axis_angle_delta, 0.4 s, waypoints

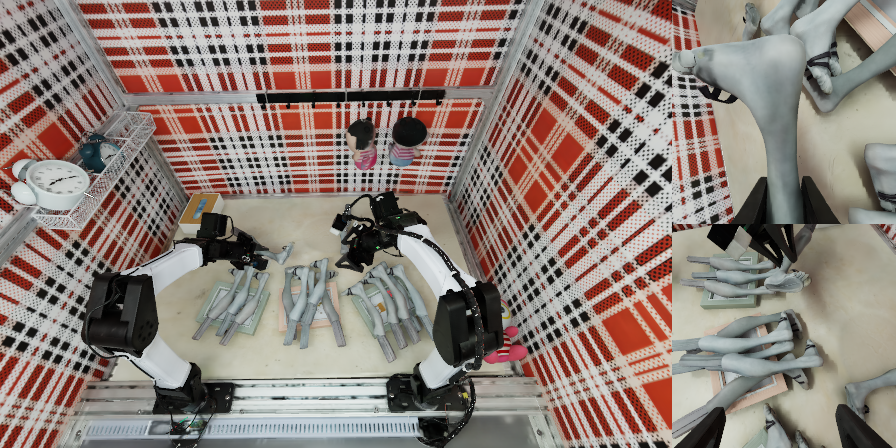R 323 -96 205, 13 73 -67, 97 -23 -6, 80. L 391 160 114, 38 -62 -68, -66 33 -67, 22. Camera -128 -83 876, 64 1 -77, -1 -100 -2

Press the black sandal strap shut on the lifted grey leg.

right position: 0.5 5.2 0.7; rotation: 0.23 0.23 0.95 13.2; gripper: 8.0
left position: -2.2 -7.9 2.8; rotation: -0.28 -0.72 -0.63 27.5; gripper: 0.2
